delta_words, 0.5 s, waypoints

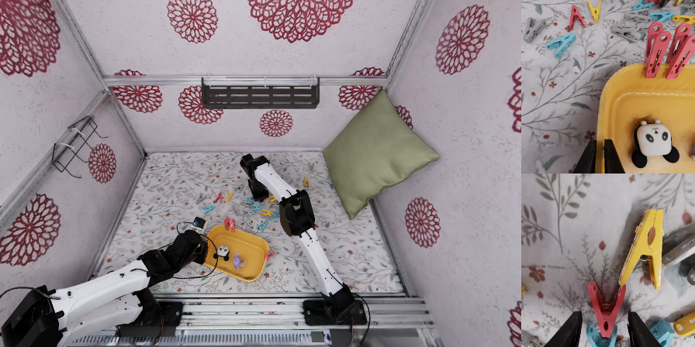R -9 861 589, 5 99 13, 33 11 -94, 42. L -216 813 346, 23 72 65, 94 0 -33, 7. Camera 883, 0 77 64, 100 0 0

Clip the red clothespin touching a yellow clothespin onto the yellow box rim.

R away 1 tipaway 0 close 29 L right 0 tipaway 0 close 5
